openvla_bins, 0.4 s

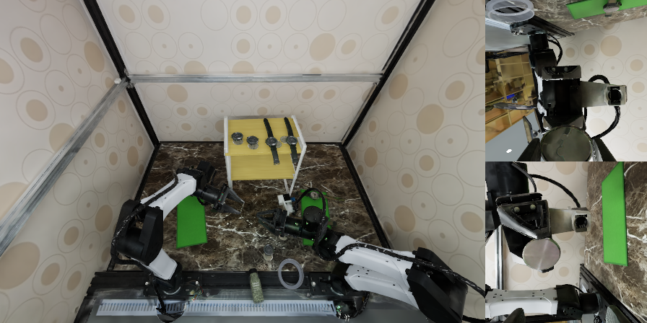R 67 207 719, -94 -15 32, 17 60 78, 59. L -13 167 732, 90 42 7, 34 -81 48, 39. Camera 876, 1 -64 -77

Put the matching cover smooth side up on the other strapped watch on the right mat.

120 124 128 130 127 129 162 132 130 125 125 129 122 96
